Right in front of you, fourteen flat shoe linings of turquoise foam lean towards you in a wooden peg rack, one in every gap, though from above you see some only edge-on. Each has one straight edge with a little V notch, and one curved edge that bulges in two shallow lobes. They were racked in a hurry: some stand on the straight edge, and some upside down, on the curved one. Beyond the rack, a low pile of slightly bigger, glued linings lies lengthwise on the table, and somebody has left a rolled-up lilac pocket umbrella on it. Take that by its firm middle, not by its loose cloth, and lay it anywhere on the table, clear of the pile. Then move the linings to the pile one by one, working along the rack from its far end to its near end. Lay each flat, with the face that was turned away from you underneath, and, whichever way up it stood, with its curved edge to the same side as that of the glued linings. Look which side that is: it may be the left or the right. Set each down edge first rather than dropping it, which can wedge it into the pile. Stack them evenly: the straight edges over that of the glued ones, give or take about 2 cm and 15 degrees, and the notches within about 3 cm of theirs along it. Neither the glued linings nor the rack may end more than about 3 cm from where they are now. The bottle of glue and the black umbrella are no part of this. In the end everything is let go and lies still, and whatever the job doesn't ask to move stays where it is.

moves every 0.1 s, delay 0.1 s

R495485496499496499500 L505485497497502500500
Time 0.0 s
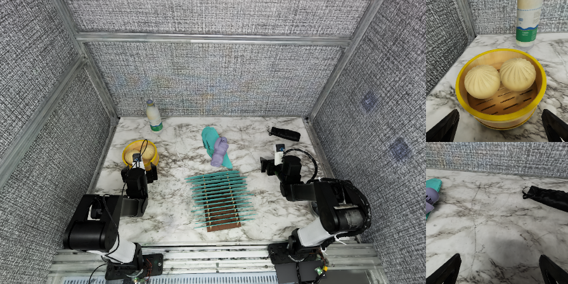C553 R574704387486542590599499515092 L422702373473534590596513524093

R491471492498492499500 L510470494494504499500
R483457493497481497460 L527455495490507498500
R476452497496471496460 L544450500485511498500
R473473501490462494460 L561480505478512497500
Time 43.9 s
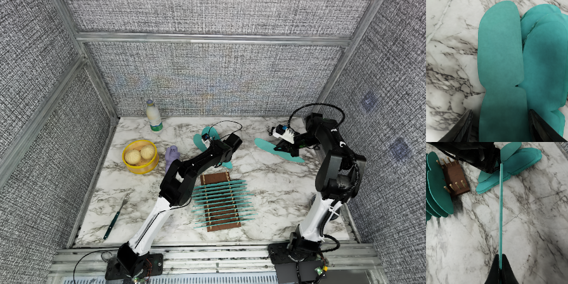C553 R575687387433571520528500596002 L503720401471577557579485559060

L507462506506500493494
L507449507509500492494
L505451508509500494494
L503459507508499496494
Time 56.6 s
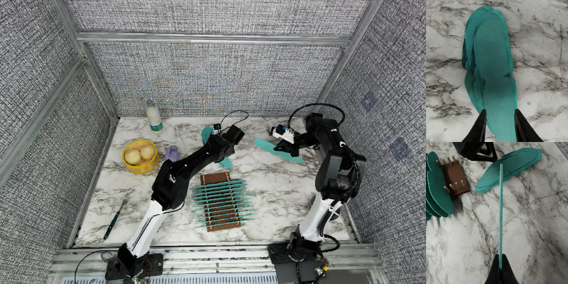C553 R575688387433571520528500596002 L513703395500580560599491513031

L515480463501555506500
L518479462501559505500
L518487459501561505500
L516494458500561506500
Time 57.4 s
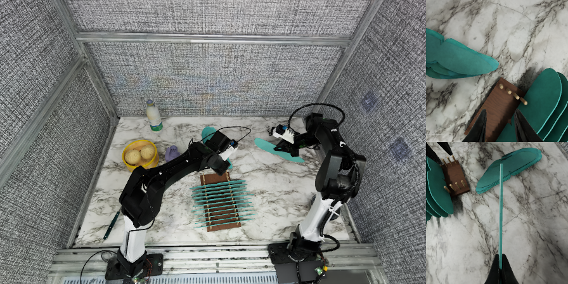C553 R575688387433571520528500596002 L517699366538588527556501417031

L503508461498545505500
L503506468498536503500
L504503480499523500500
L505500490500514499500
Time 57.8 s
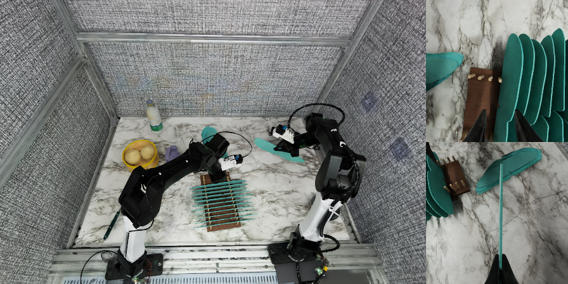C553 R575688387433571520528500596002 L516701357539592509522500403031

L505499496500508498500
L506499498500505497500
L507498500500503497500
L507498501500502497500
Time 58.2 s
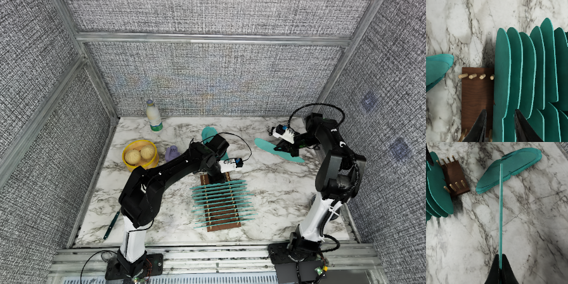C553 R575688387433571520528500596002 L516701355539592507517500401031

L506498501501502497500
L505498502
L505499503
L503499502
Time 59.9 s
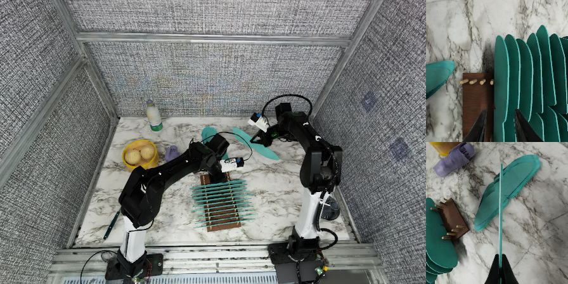C553 R544690401433572515551531580002 L517700356542590507515501401031

R434516542467533517499
R432517540467532520499
R433517537470530524499
R434514537473529526499
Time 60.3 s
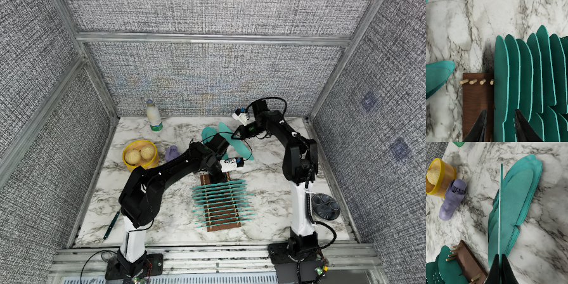C553 R523699411427567512564561547002 L517700356542590507515501401031

R455516528483521521499
R475517521492513514499
R490518514499507509499
R497521512502504506499
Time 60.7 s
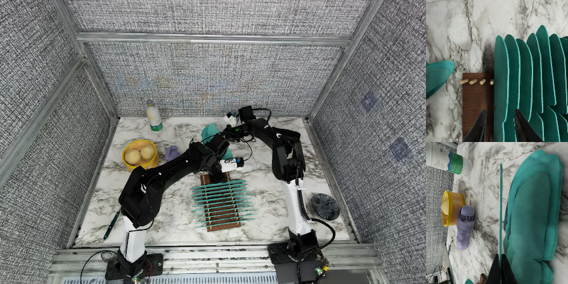C553 R511706415420559514560576525002 L517700356542590507515501401031

R499520510503502504499
R499518509503501503499
R500512507503501502499
R501508506503501502499
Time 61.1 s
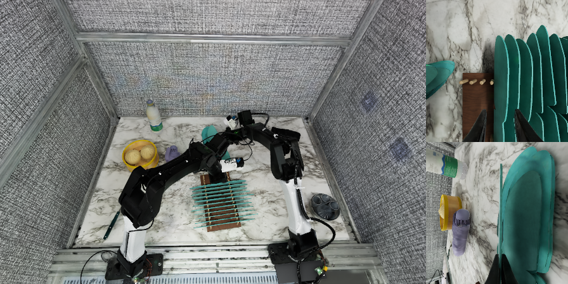C553 R511711416419557515559577524002 L517700356542590507515501401031

R501505505503501502499
R501504505503500502499
R501504505
R501503505
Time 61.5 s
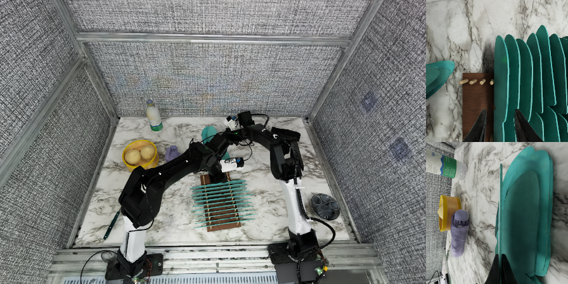C553 R511712416419557516559577524002 L517700356542590507515501401031

R501503505
R501503504
R502502503
R502502502
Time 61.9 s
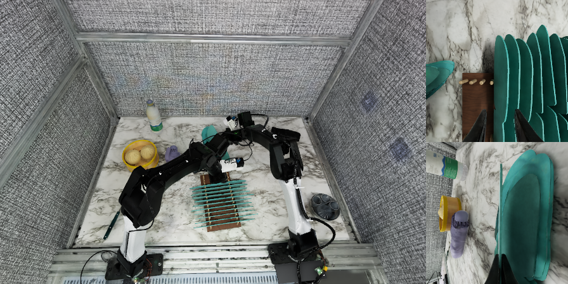C553 R511712417418555517558577526002 L517701356542590507515500401031

R501501501
R500501499
hold
hold
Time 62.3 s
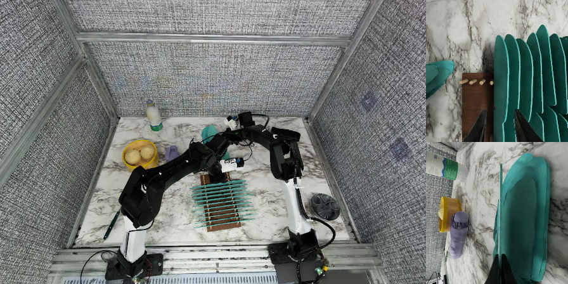C553 R511713417418555517558578526002 L518701356542590507515500401031

hold
hold
hold
R499494500501500500524 L500511500
R499489501502500500524 L501522500500502501500
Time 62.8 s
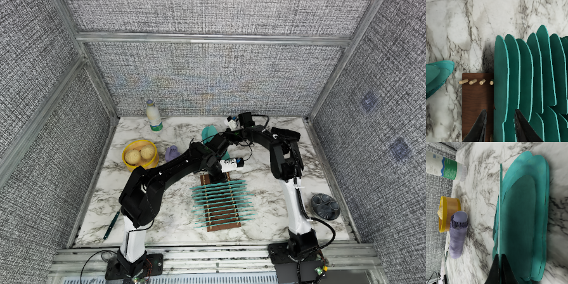C553 R511713417418555517558578526007 L518701356542590507515500401031

R506483504503502501517 L501531501
R513476507504503501500 L499537500
R527468514505506501500 L498531501
R538458521507509502500 L499522503
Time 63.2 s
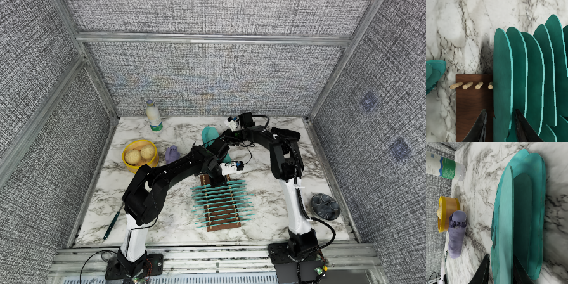C553 R513714418419556518558578524024 L518710356540591505514499401031

R548452502519499496500 L500512504501500498470
R551451479529488490500 L499509502501500499470
R552451457540476484500 L498501500500500499489
R552452448548469480500 L495497496
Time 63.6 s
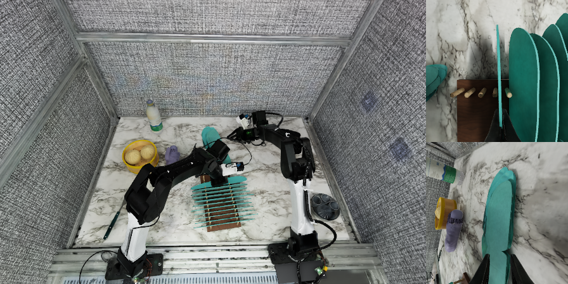C553 R530706415422557525562568539024 L519711358543590508514502401002

R555457444551465478500 L494485497
R557462443551464476500 L495474498
R551468448547466478500 L497456500
R544473451541469479500 L497446500
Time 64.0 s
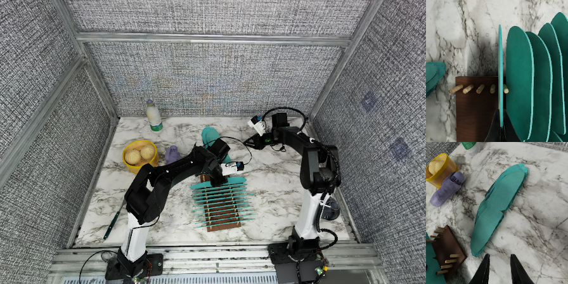C553 R549695399426561529554527580024 L519706357541591506514500401002

R525481466528477485500 L495443502
R510488479517485491500 L492444503
R501493488508491495500 L491461500
R499495490503495497500 L488482497497500502499
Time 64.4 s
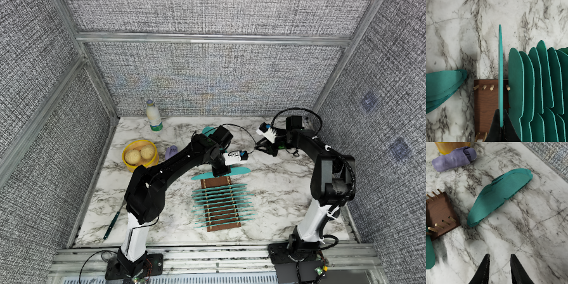C553 R556692393428562531540502592024 L521689361544589509514504401002

R499493492501497498500 L488499493496500503499
R499493493 L491502494496501502499
R499492494 L494500498
R500492497 L495499500
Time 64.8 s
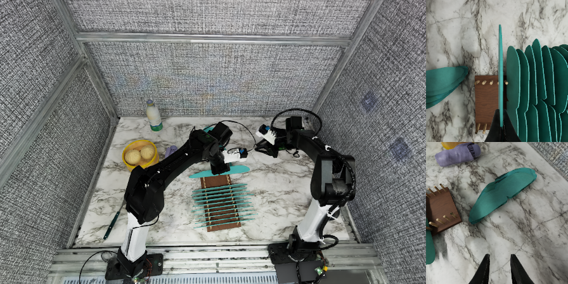C553 R556692391427562529538501593024 L519689359541591506513501401002

R500494499 L497498501
R500498501 L499498500
L501498499
R501500502 L502498499
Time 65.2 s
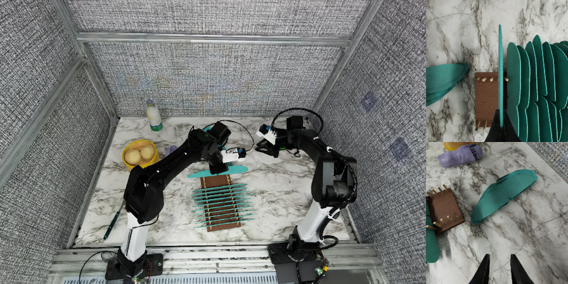C553 R556690391428562529537500593024 L518689359541591505513500401002

R501500502 L501498500
R501500502 L501498500
hold
hold
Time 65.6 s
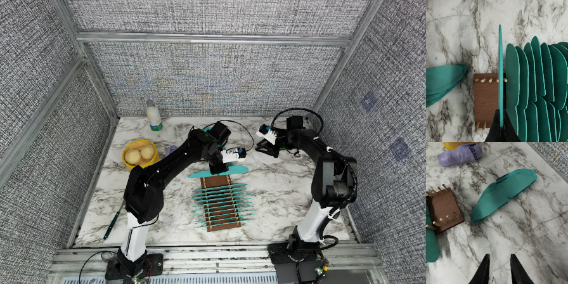C553 R556690391428563530538500593024 L518689359542591505513500401002

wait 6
L499499511498492499499
L497499521495484498499
L495501538490471497499
L493509548485462497499
L492516551480456494499
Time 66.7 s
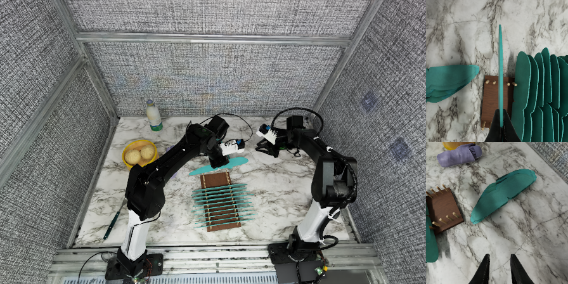C553 R556690391428563530538500593024 L518685370545589512532496405002

L491518550477453491499
L492517546476452486499
L494515547477451483499
L496516546479451479499
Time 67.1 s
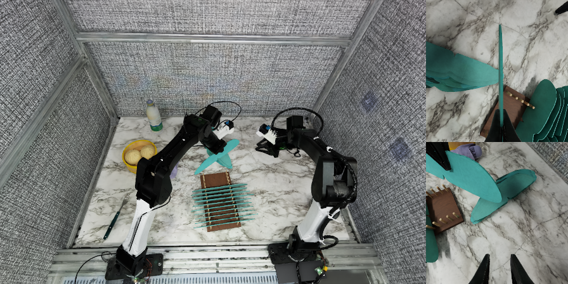C553 R556690391428563530538500593024 L514688387548586516569474432002

L500515550482452477499
L501516551485452474499
L502521552488452472499
L501526551491452470500
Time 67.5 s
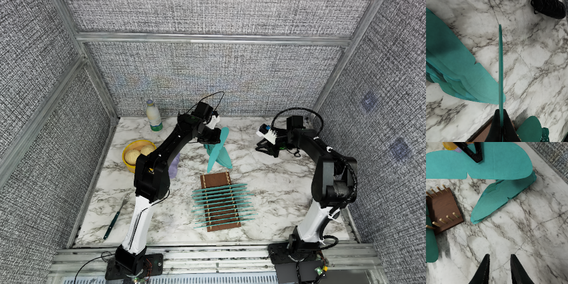C553 R556690391428563530538500593024 L512692400556578529583450475002

L501518553497452468500
L501503553504455469499
L500490555510457471499
L499491544511468479500
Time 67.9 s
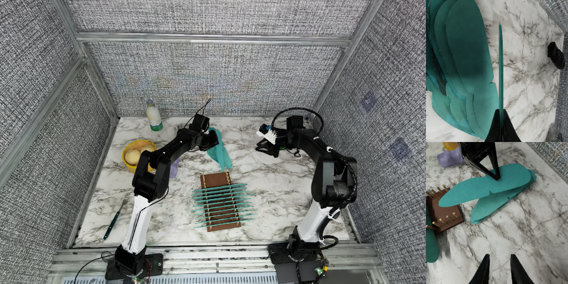C553 R556690391428563530538500593024 L512705410557568546571431513002

L498500532510479486500
L499511519507487492499
L498522512505492496499
L497528508503494498499
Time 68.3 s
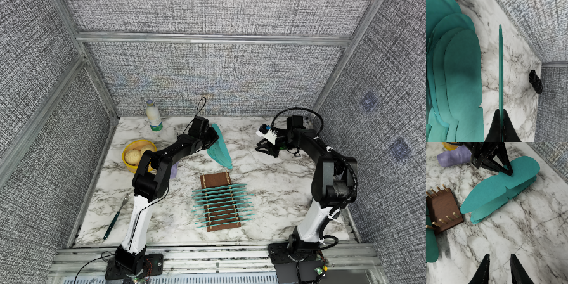C553 R556690391428563530538500593024 L512703417557556559560421517002

L497531505501495500499
L497527504500496501499
L497521504501496501499
L497516503501496501499
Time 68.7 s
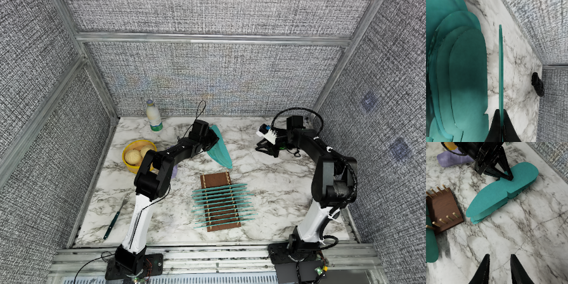C553 R556690391428563530538500593024 L512708417557556560559421517002

L496515503501496501499
L496516502500496501499
L496517501499496501499
L496517501499496502499
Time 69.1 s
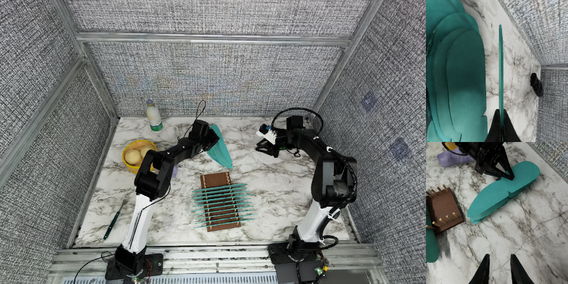C553 R556690391428563529538500593024 L512708418557554561558420516002

L496516501499497502499
L498511500
L499504500
hold
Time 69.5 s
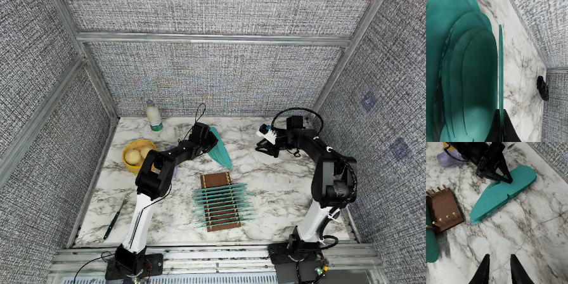C553 R556690391428563529538500593024 L511713418554557562559422519002

L501497501
L501497501
L500498500
hold
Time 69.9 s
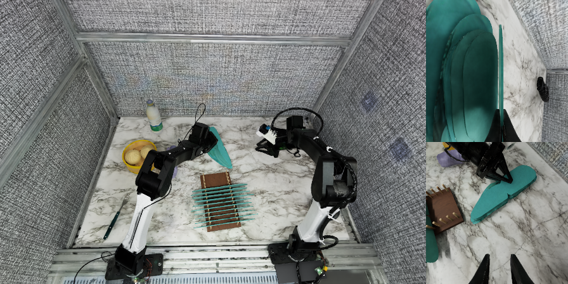C553 R556690391428563529538500593024 L511712418554556562559422519002

hold
L501498500
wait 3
L501493500501500499524
L501489501502500499524
L494482499502499499517
L486475497502498499500
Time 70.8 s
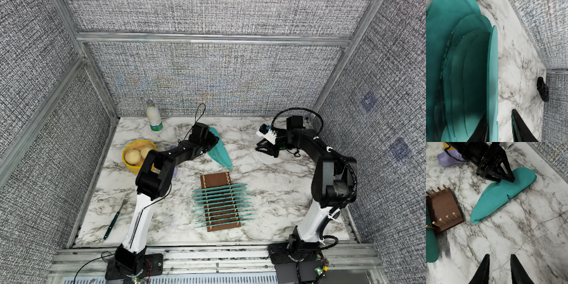C553 R556690391428563529538500593024 L511712418554556562559422519024

L473468491502496499500
L460458489503494498500
L470456478507507505500
L486459468511520511500
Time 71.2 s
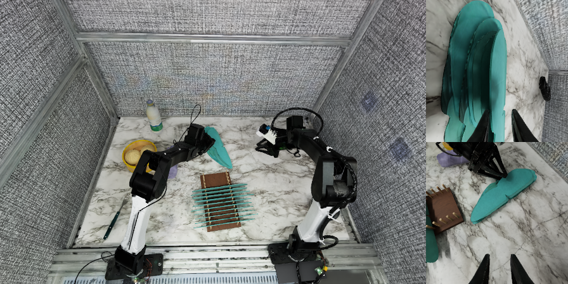C553 R556690391428563529538500593024 L501708414551558563560423522024

L505469453513535518500
L514480440513544523500
L519488433513549526500
L523492429513552527500
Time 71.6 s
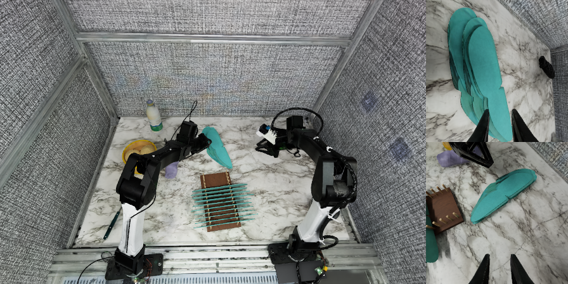C553 R556690391428563529538500593024 L502702402559562552576435491024

L524494428513553528500
L522496427513553528500
L520495429514553528500
L519490432514553527500
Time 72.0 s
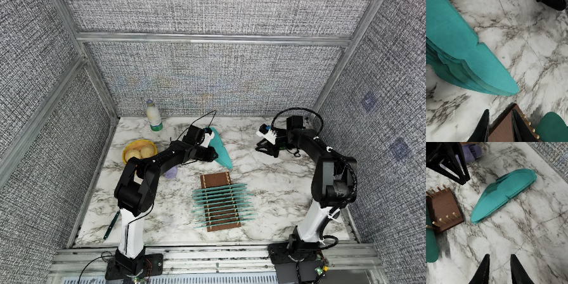C553 R556690391428563529538500593024 L510704382560575528575460447024

L518486435515552526500
L514486436515551527500
L509488441514547526500
L505490445513543524500
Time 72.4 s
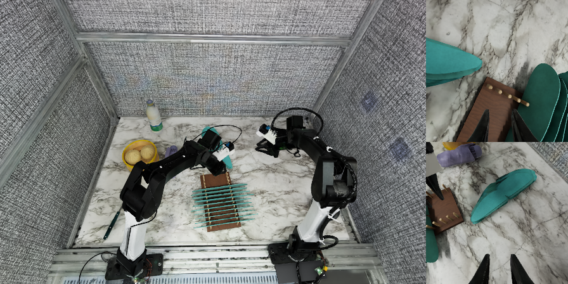C553 R556690391428563529538500593024 L519703363549587510545485412024

L499491458510534520500
L496492467508526516500
L493491481505516511500
L492491490503509507500
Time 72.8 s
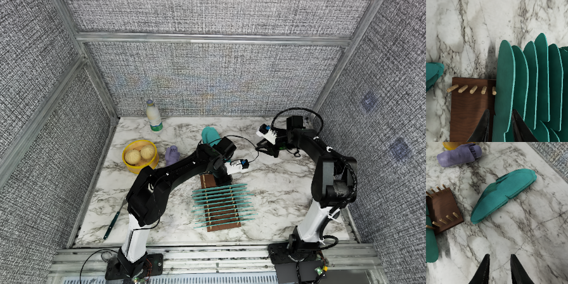C553 R556690391428563529538500593024 L522703352537593505518498402024

L492491495502505504500
L494491496501503502500
L495491496
L496491496
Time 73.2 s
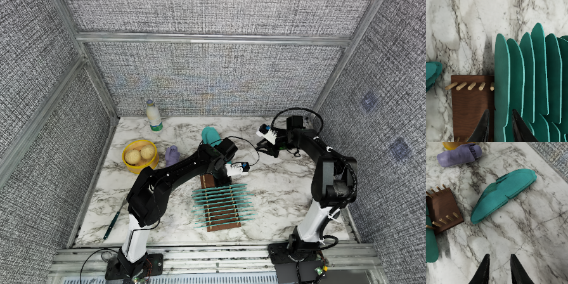C553 R556690391428563529538500593024 L521703352534594505515500401024

L497491497
L499491498
L500491499
L501493500
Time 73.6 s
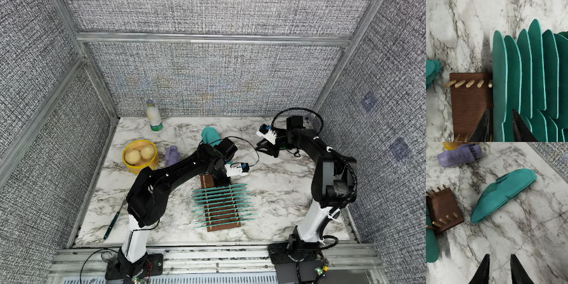C553 R556690391428563529538500593024 L520702351533594505514500401024

L501497500
hold
hold
hold
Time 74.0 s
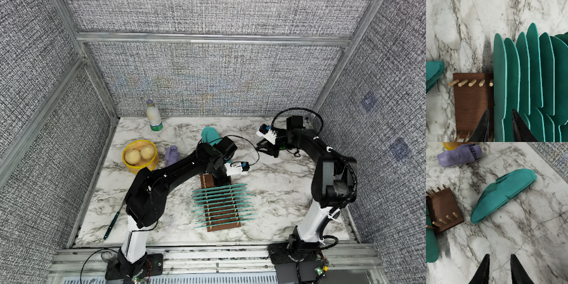C553 R556690391428563529538500593024 L520700352534594505514501401024

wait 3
L500502499
L500502499
L500502499
hold
L500513499
L501525498
L500534499
L500536502
L502530506
L503527508
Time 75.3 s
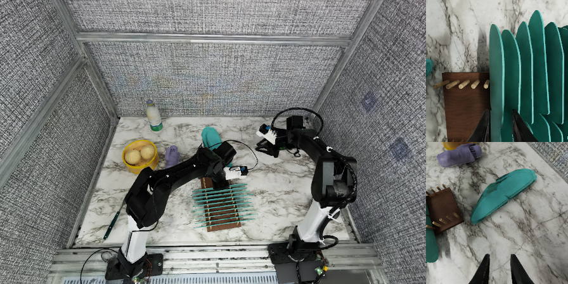C553 R556690391428563529538500593024 L519707351534594505513501401024

L501524507500499500476
L500521504499499501476
L498513503498499501492
L496509501497499502500
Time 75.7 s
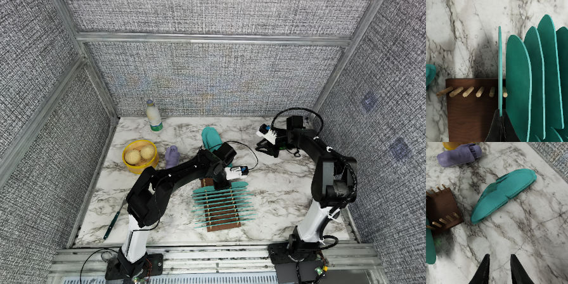C553 R556690391428563529538500593024 L521709352536593507514503401001

L496498501497499502500
L497486501497500502500
L499469502
L498459502
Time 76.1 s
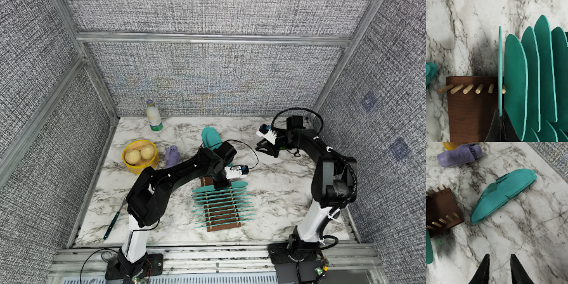C553 R556690391428563529538500593024 L521704353535593507514502401002

L495458504
L492460506497500502500
L491477504496500503500
L490498501495500504500
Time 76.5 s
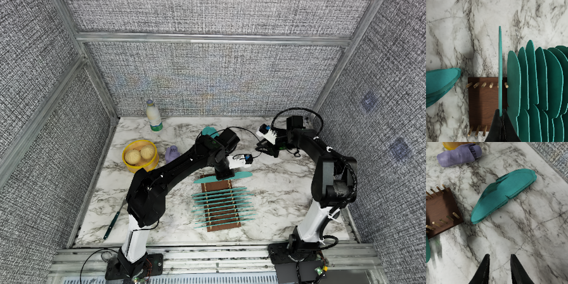C553 R556690391428563529538500593024 L522686356538592510514505401002

L490516497493500505500
L493520497493500505500
L496517500495500503500
L497515502496500502500
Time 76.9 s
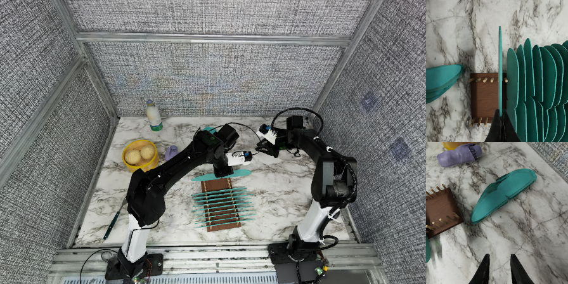C553 R556690391428563529538500593024 L520687354535593507513502401002

L498512502497500501500
L499506501
L500502499
L501501499
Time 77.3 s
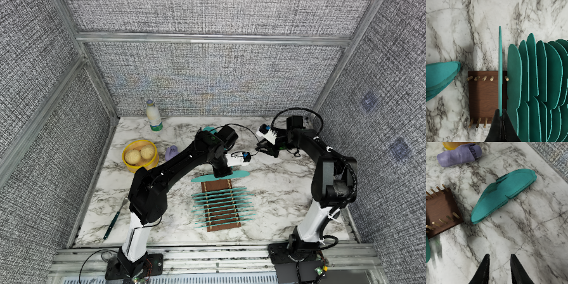C553 R556690391428563529538500593024 L520689355534594505514500401002

hold
hold
hold
hold
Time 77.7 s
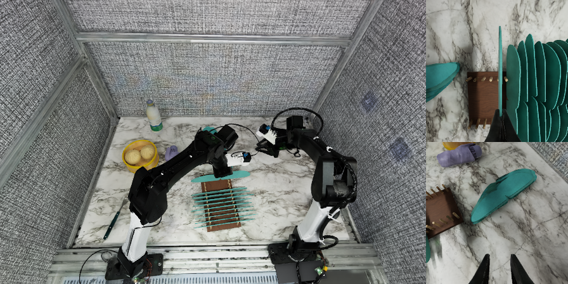C553 R556690391428563529538500593024 L520689355534594505513500401002

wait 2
L498501511497492500500
L496501522494484499500
L493499541490472497500
L491495553487462494500
L490493556484456490499
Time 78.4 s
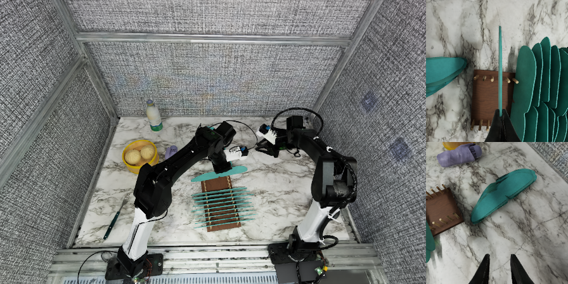C553 R556690391428563529538500593024 L518692366535594505533492406002

L489494553481453488499
L491497548479452484499
L493498546479452481500
L494499545480452477500
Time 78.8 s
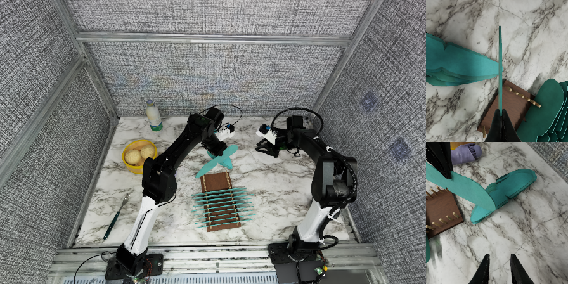C553 R556690391428563529538500593024 L513693385544590507569472434002

L498497549483452474500
L500496552488453471500
L502497554492453469500
L502491555498453466499
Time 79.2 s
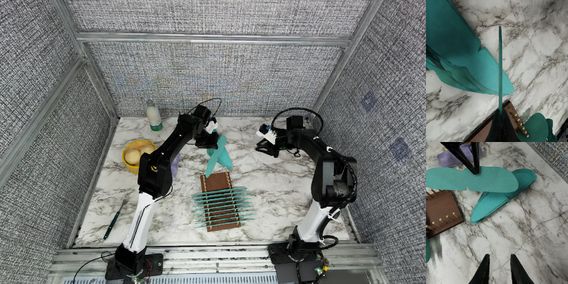C553 R556690391428563529538500593024 L508704397555582513583448480002

L504472561507452464500
L504458563513454466499
L501460563515457468499
L501470551515469476499
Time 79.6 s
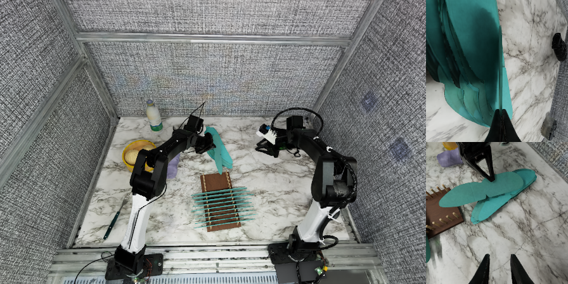C553 R556690391428563529538500593024 L508709408564567537567427514002

L501479537513479484499
L500484528511487490499
L500493521510491494499
L500500516508494496499
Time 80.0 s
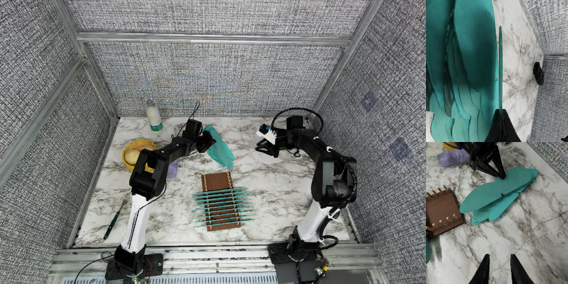C553 R556690391428563529538500593024 L509708414565556551556419518002

L499507512505495498499
L499505511504495499499
L498499510504496499499
L498495509504496499499
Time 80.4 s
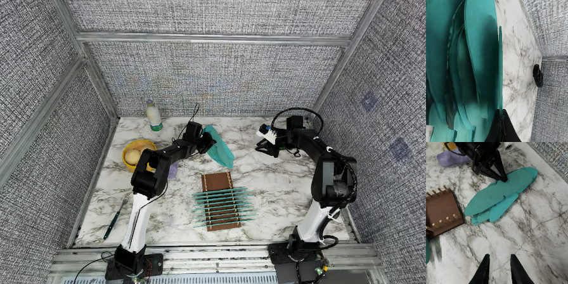C553 R556690391428563529538500593024 L509712415566555552555418518002

L498495509504496499499
L498496508504496500499
L498496508503496500499
L497496508503496500499
